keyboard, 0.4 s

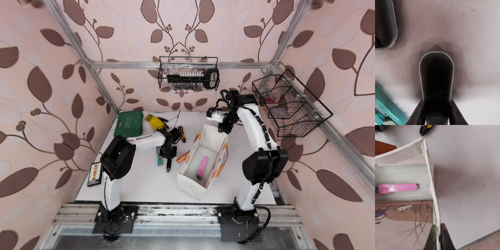R 181 569 424, -21 97 14, 49 -2 87, 4. L -120 785 364, 0 100 -1, 100 0 -3, 28. Camera 798, 0 78 63, 100 0 0

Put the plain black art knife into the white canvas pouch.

R> d1 x4 L> d1 r49 s4 k1 e3 l1 x28
